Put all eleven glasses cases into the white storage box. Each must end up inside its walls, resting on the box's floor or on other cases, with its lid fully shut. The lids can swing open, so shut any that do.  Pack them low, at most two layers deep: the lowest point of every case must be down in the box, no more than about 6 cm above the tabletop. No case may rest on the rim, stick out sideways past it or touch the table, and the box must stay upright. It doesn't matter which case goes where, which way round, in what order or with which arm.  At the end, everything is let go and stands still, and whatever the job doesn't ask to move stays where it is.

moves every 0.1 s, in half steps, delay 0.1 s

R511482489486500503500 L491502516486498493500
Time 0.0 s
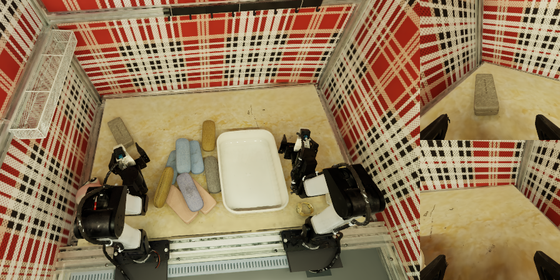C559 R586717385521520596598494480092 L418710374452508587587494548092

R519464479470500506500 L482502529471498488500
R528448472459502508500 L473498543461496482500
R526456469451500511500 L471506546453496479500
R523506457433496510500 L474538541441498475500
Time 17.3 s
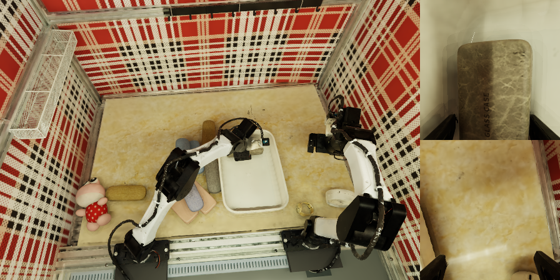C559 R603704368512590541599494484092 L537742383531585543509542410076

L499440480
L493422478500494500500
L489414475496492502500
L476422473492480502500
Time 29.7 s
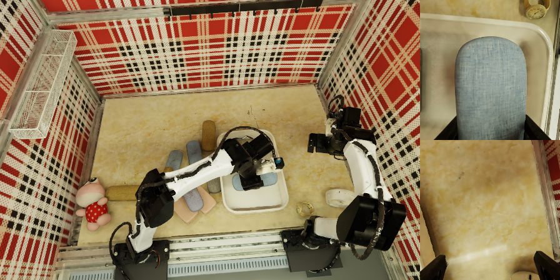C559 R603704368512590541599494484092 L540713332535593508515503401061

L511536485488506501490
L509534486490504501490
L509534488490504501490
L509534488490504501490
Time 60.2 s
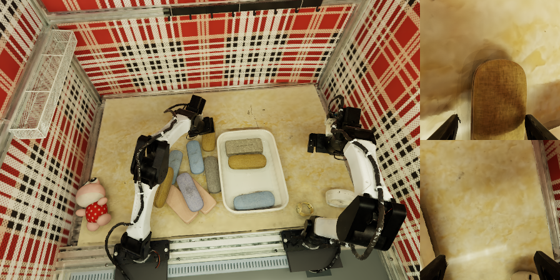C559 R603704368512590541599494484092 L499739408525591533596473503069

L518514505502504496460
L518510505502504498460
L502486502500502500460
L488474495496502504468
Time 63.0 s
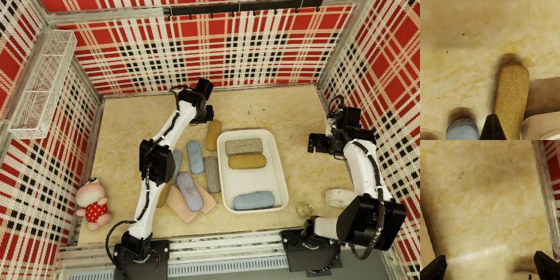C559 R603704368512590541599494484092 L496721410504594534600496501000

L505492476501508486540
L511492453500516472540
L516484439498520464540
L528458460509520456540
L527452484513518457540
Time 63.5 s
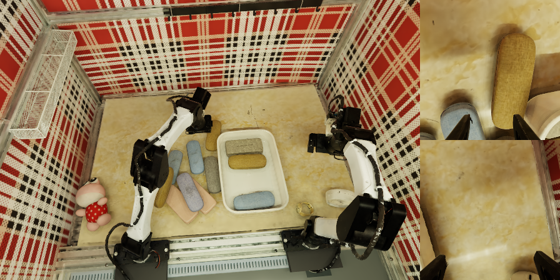C559 R603704368512590541599494484092 L496725398512596527599489495056

L518464497510512469525
L518484509507508478510
L517496513507506484500
L514504509505506488500
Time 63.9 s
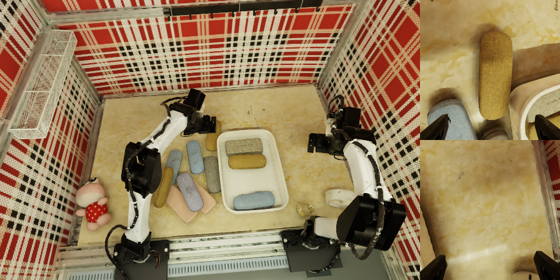C559 R603704368512590541599494484092 L499721397526592529597476490092

L512508507503504490500
L512506507502504492500
L512510507500502492500
L510514507500502492500
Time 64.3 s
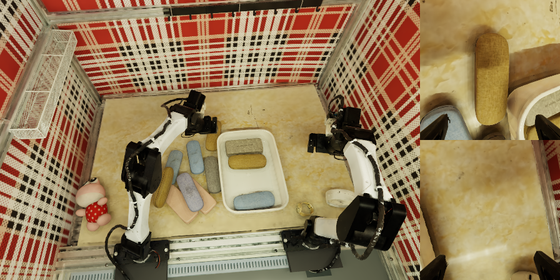C559 R603704368512590541599494484092 L500723397529591530596474488092

L508516504498502494500
L506514502498502496500
L506512502
L504512502
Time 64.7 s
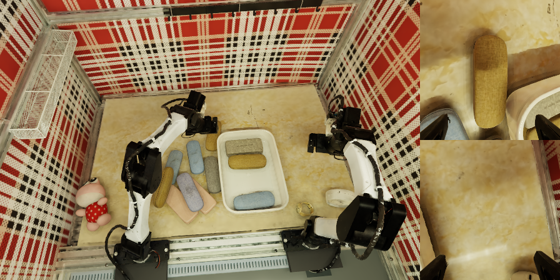C559 R603704368512590541599494484092 L501723398530590531595473488092

L504512500
L502512500
L502512500
L502512500
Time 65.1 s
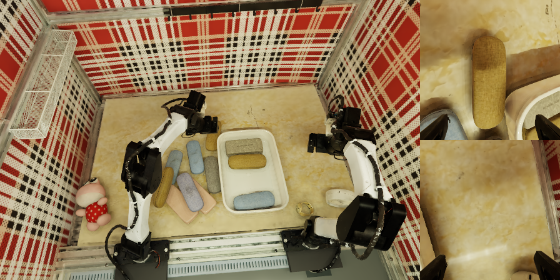C559 R603704368512590541599494484092 L501723398531590531595472487092

L500514500
L500512500
L498504500
hold
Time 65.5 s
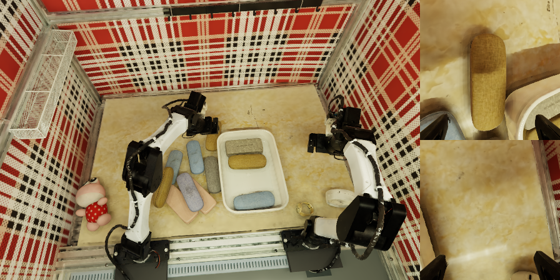C559 R603704368512590541599494484092 L502724398531590530595471487092

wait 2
L499508520500500496492
L498518538498500494492
L501526554499498490486
L504524562501498490491
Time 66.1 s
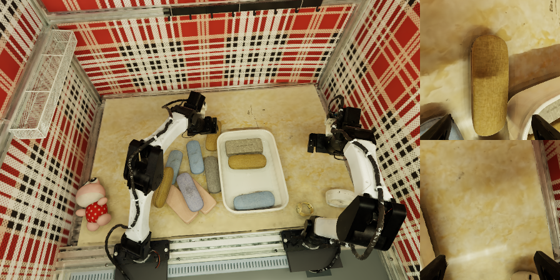C559 R603704368512590541599494484092 L501727400533590529595470488082

L513522553503498490490
L523520547505500490494
L528516530502500492500
L529512518502500492500
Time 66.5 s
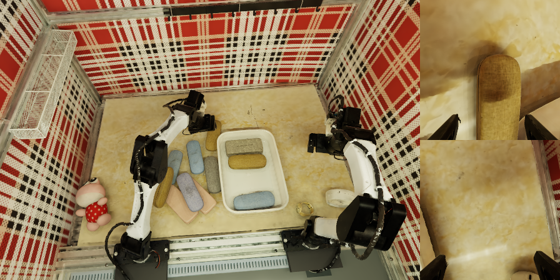C559 R603704368512590541599494484092 L502734407535589528594467489070

L530514508504500494500
L534516506504500494500
L526522502
L522528493
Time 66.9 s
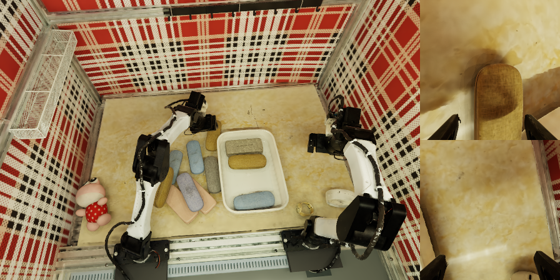C559 R603704368512590541599494484092 L504737410537588530593465489070

L519526491
L516520495
L516512499500498498494
L516510497500498498494
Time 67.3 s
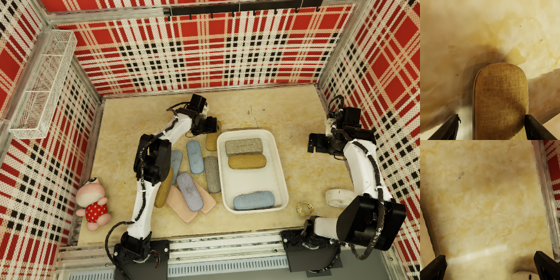C559 R603704368512590541599494484092 L505740409537588529593464488069

L514508495498498500460
L510506495498498502460
L476482499496496504460
L448456505496496506460
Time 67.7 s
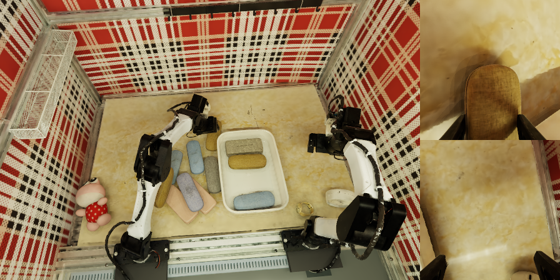C559 R603704368512590541599494484092 L507739409540587530592462487054

L448426503499498522460
L450400505504498538490
L465376508511498549490
L476380499511500555490
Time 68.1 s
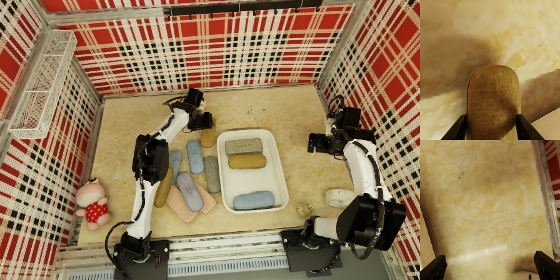C559 R603704368512590541599494484092 L500731412531590531595471489037

L483438479499500546479
L480500465488500535487
L472540460480498527500
L476536473485498519500
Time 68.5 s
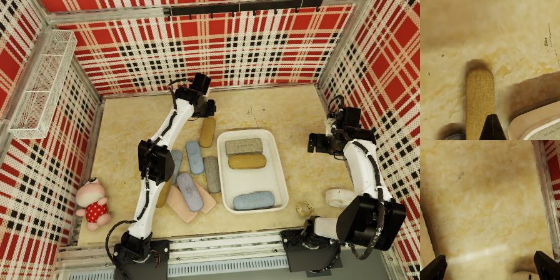C559 R603704368512590541599494484092 L501716413519591538598486485000

L483518485491498514500
L488506491495498510500
L492502496498498506500
L496496498
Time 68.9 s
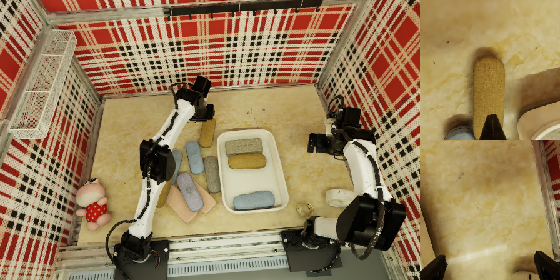C559 R603704368512590541599494484092 L498721411513594532599491487000

L500494500
L502492502
L502492502
L504494502
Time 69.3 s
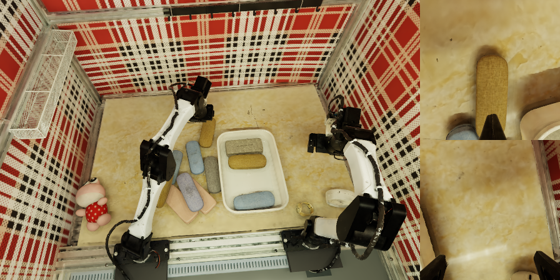C559 R603704368512590541599494484092 L497721410511594532599493487000

hold
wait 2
L502498504504500498540
L504498508506500496540
L507524516504500500540
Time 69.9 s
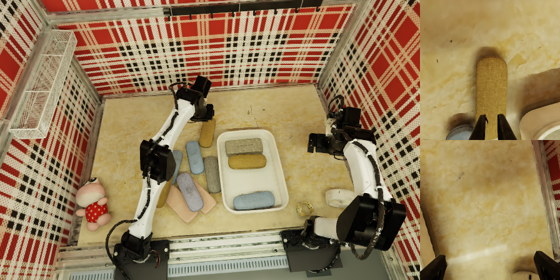C559 R603704368512590541599494484092 L498721411511594532599493487027

L513538525502502500540
L516556533504502500535
L516586531502502504515
L511602517
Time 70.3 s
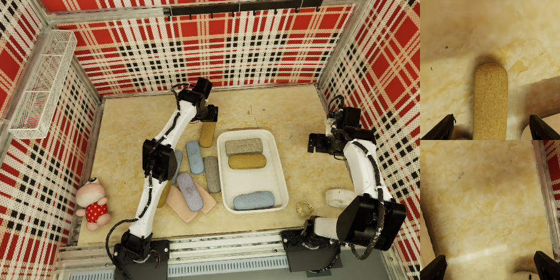C559 R603704368512590541599494484092 L499726414512593534599492487081

L512604509
L510584501
L512562499
L512528503508504498492
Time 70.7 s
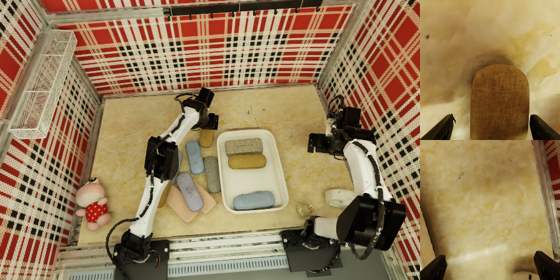C559 R603704368512590541599494484092 L499742413509595530599495488081

L514500509510504497491
L512492509506502496495
L510492503
L508492498
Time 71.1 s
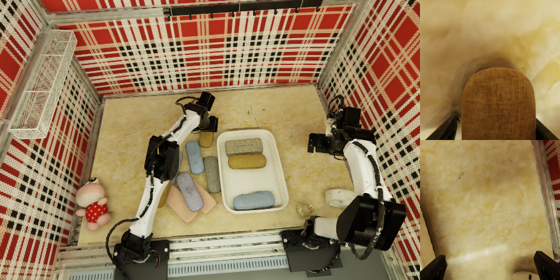C559 R603704368512590541599494484092 L499745414508594533599496487073

L508492498
L508492498502504498491
L506494498502502498491
L504494498502502498495
L502492498
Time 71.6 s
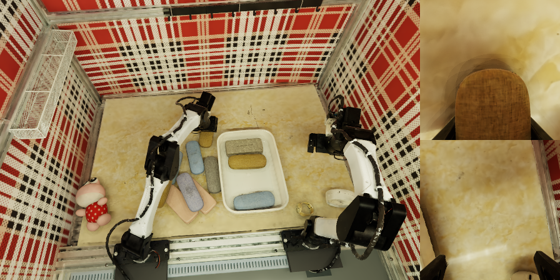C559 R603704368512590541599494484092 L500745414510594533599495487064

L500492498
L500492498
L500490498500500500460
L500488498500500500460
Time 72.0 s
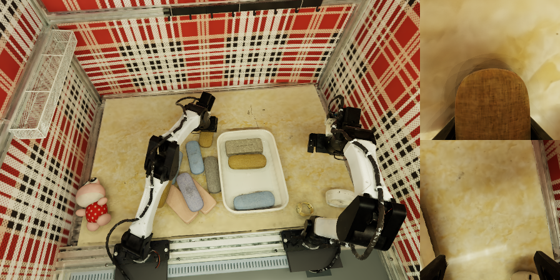C559 R603704368512590541599494484092 L500745414510594533599495486063

L498458500500500500460
L494430500500500500460
L492402504504500504460
L491386510508500506490
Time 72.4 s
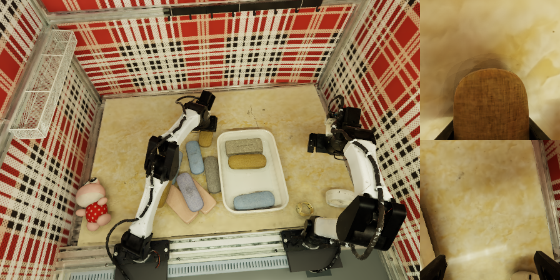C559 R603704368512590541599494484092 L500742414509594532599495486061

L488388505512498509490
L484404499513498511490
L481458489503498512490
L482478491501498510490
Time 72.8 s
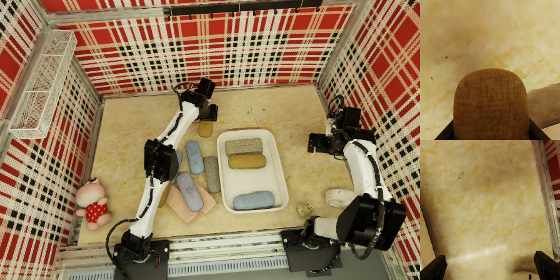C559 R603704368512590541599494484092 L500725416509592539599496485061

L486484499502498506490
L490482505504498504490
L492480506506498502490
L491480510506498502490
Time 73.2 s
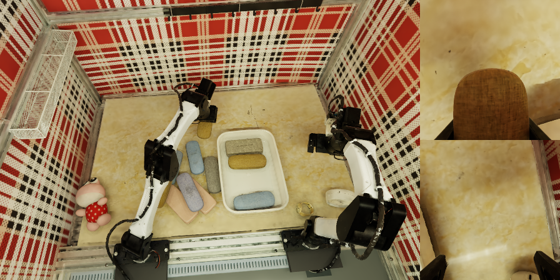C559 R603704368512590541599494484092 L499724414507592537599499485061

L494484508506498500490
L496484508
L498488506
L498492506
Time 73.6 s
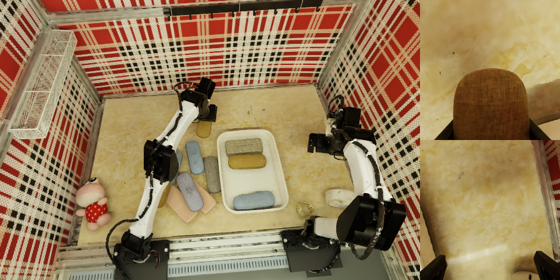C559 R603704368512590541599494484092 L498723415506592539599500485061

L500496504
L502496504
hold
hold
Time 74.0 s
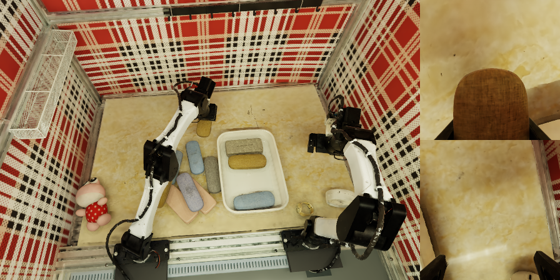C559 R603704368512590541599494484092 L499722415506591540599500486061

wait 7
L517494477498512500490
L535484456498526500490
L550474439498538500490
L566460434500546496490
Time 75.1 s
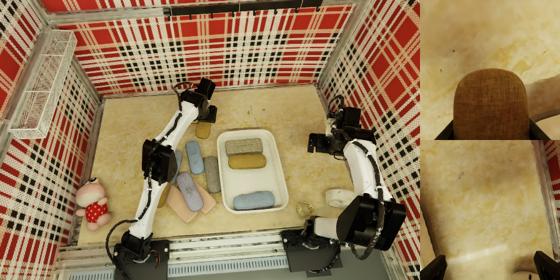C559 R603704368512590541599494484092 L499722412506592538598501481061

L574456434502550494490
L570466432500550496490
L566476430496550498490
L564484428496550498490
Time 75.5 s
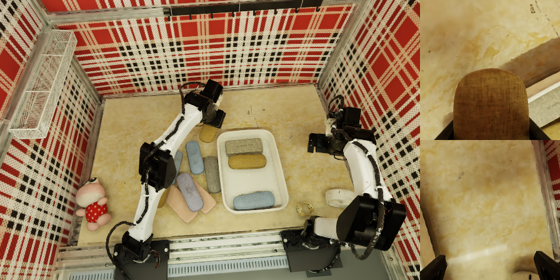C559 R603704368512590541599494484092 L508714401516591537592500460061

L563490422494550500490
L561492415492552500490
L563490416492552500490
L563494414492552500490
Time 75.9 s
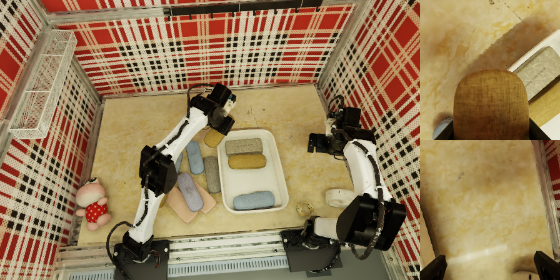C559 R603704368512590541599494484092 L517711391524591533580500440061

L559500409490552501490
L559506407490552501490
L557508407490552501490
L555508409490552501490
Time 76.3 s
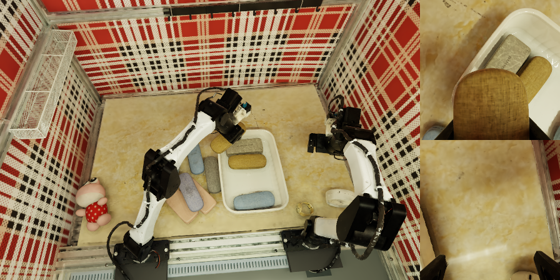C559 R603704368512590541599494484092 L526710379531592525563500423061

L555506407490554501490
L555504409490554501490
L557502409492552502490
L561504413492552502490
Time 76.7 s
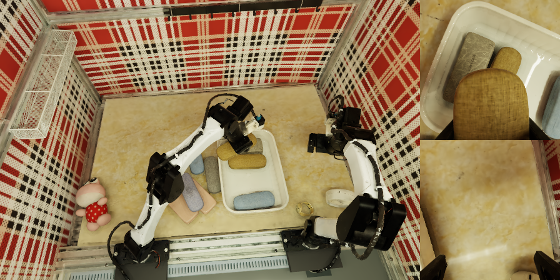C559 R603704368512590541599494484092 L534709366535592516543500409061

L542518434490538503490
L536532440486536505490
L529548444483532509490
L531550444483532509490
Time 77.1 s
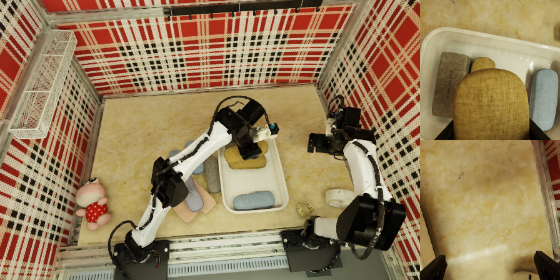C559 R603704368512590541599494484092 L541705357540591511524501403061

L525548451484526507490
L521552455480520507490
L516554465476514505490
L514558471476510505490
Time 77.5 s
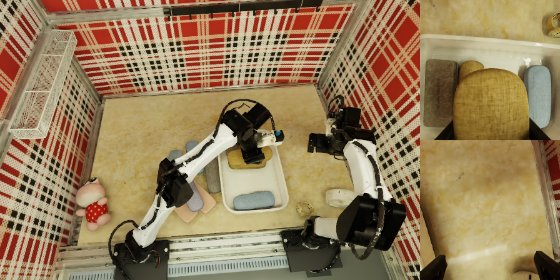C559 R603704368512590541599494484092 L543706353539592505514500401061

L512562471476508507490
L510558471476508507490
L510556471476508505490
L512556471476508505490
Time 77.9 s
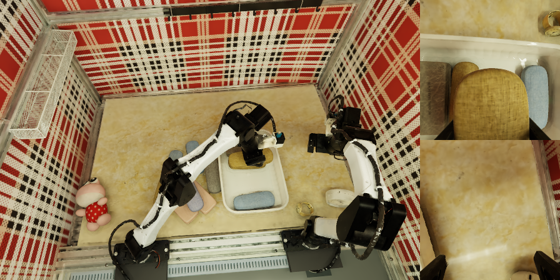C559 R603704368512590541599494484092 L544709352539592500513495401061

L510552471478508505490
L507550474480506505490
L505544476482506505490
L505540478484506505490
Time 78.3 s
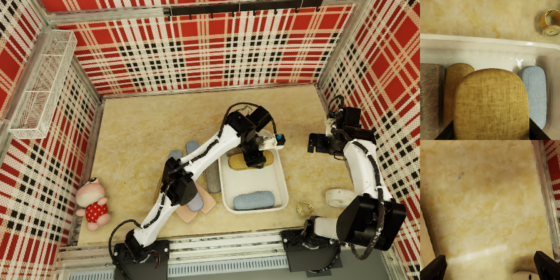C559 R603704368512590541599494484092 L545711351539592497512492401061

L505540478484504505490
L505540478484504505490
L503536480486504505490
L501522484490504503490
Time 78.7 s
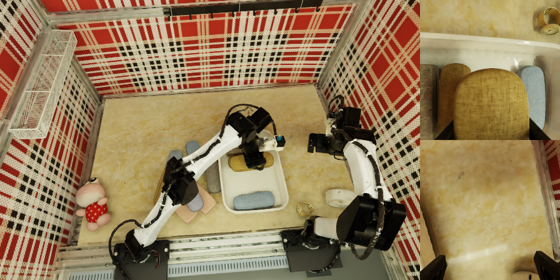C559 R603704368512590541599494484092 L545714349538592493511488401061

L501506490
L502494496
L502490500
L500494502
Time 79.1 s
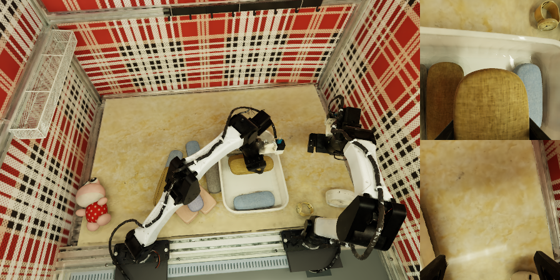C559 R603704368512590541599494484092 L546716347537592489509484402061

hold
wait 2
L498520492490498499490
L499540484478500501490
L499558476468500500490
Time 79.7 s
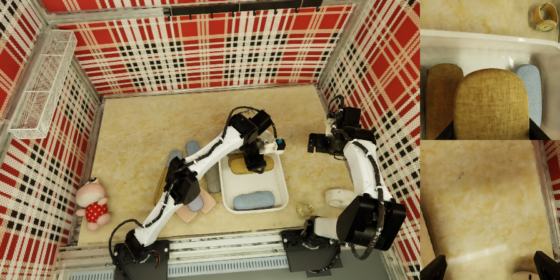C559 R603704368512590541599494484092 L546717347537592487509483402061

L504564474464498498490
L504572470462498500490
L504576474462498500490
L507576478470496500490
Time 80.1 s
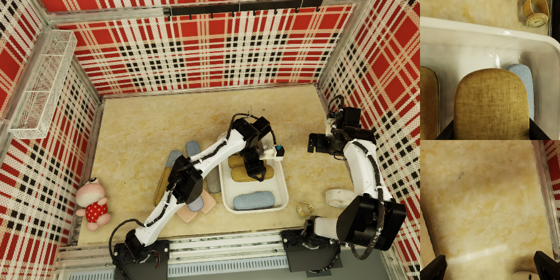C559 R603704368512590541599494484092 L547725341537589472507468406061

L507576476476496499490
L503562480484494499490
L503546484492494498490
L504520496498494496490
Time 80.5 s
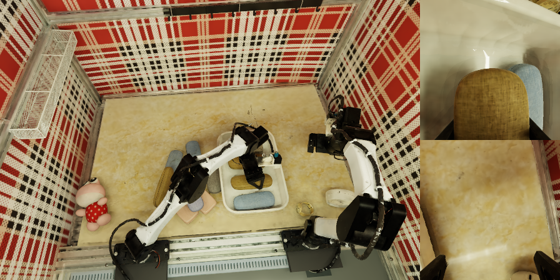C559 R603704368512590541599494484092 L547736337535586462508457410061

L506500500500496494490
L510480505502496492514
L504482502500496494508
L502482500500496496507
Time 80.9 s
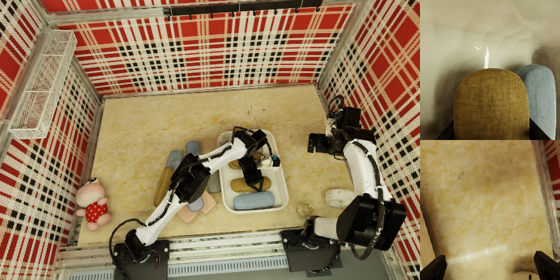C559 R603704368512590541599494484092 L547740337536585462508456410066

L498486502
L496486500
L496486500
L498486500
